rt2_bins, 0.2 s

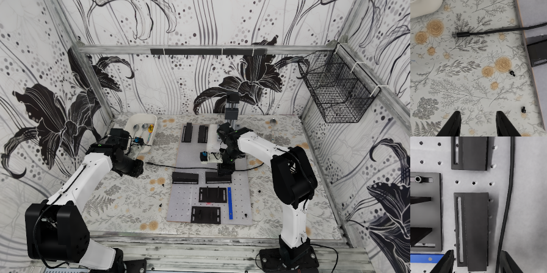R 348 -98 80, 3 32 -95, 100 -9 0, 46. L 334 249 146, 32 -12 -94, -37 -93 -1, 38. Camera -128 -11 869, 65 -3 -76, -7 -100 -2

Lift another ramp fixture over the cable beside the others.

0 128 128 124 128 128 128 129 128 128 128 128 128 128 148
